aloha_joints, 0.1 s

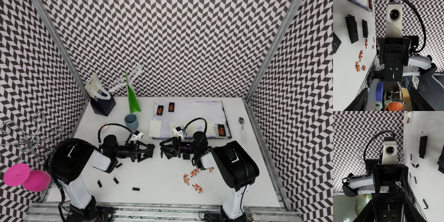R joints 25 107 36 68 -64 88, 284 -6 144, 2 100 -4, -3 -3 -100, 38. L joints -18 103 25 75 69 -88, 257 56 136, 5 -100 -2, 4 -2 100, 61. Camera -102 -61 881, 64 5 -77, 6 -100 -2
[-0.318, 1.794, 0.429, 1.315, 1.210, -1.542, 0.65, 0.432, 1.872, 0.631, 1.185, -1.115, 1.531, 0.41]

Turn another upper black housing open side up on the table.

[-0.207, 1.580, 0.511, 0.724, 1.367, -1.045, 0.66, 0.432, 1.715, 0.687, 0.580, -1.109, 1.142, 0.38]
